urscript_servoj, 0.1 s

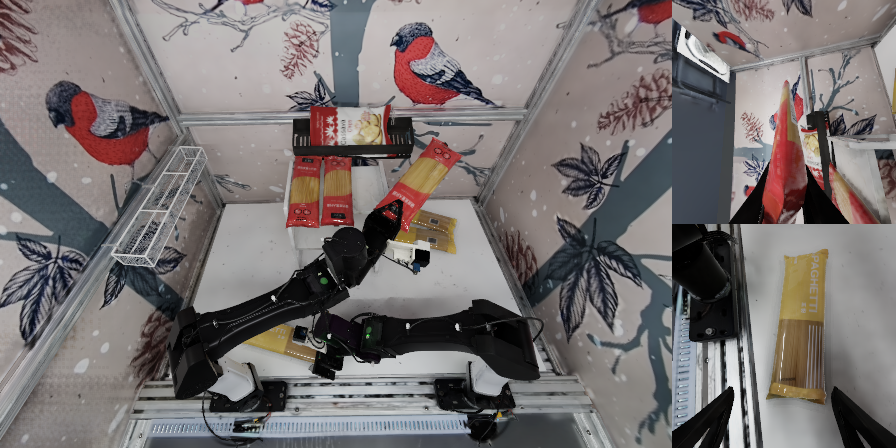R joints 77 100 61 -14 -1 -3, 99 120 88, 11 58 -81, 98 -18 0, 94. L joints -60 85 76 19 -22 103, 295 -74 450, 79 -59 13, 20 5 -98, 25. Camera -118 58 900, 64 0 -77, -1 -100 -1
servoj([1.3373, 1.7429, 1.0584, -0.2472, -0.0187, -0.0600]) # right
rq_move(1) # right
servoj([-1.0461, 1.4753, 1.3202, 0.3262, -0.3876, 1.8016]) # left
rq_move(188) # left

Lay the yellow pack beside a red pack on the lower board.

servoj([1.3094, 1.8565, 1.1637, -0.1650, -0.0054, -0.0436]) # right
rq_move(0) # right
servoj([-1.0590, 1.5294, 1.3879, 0.3528, -0.6707, 1.7593]) # left
rq_move(255) # left
